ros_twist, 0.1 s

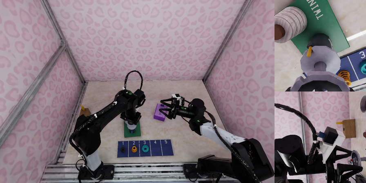R 293 -82 258, 34 94 -4, -7 -2 -100, 79. L 251 102 155, -1 1 -100, -44 -90 0, 61. Camera -115 61 884, 64 0 -77, -1 -100 -1

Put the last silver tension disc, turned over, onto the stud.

right_twist: {linear: {x: 0.000, y: 0.000, z: 0.000}, angular: {x: 0.00, y: 0.00, z: 0.00}}
right_gripper: {position: 0.080}
left_twist: {linear: {x: 0.000, y: 0.001, z: -0.064}, angular: {x: 0.00, y: 0.00, z: 0.00}}
left_gripper: {position: 0.056}
